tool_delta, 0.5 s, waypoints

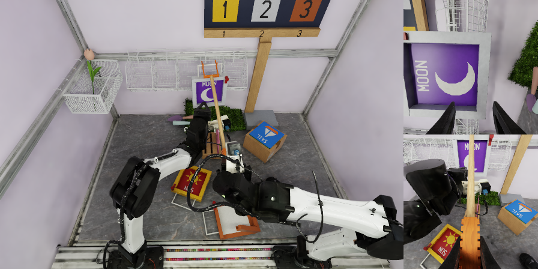R 80 556 352, -15 31 94, 99 0 16, 21. L 8 591 625, 11 -3 99, 1 100 3, 49. Camera 877, 0 77 63, 100 0 0

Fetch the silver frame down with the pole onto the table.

R499501500499500501479 L497513527495501502502
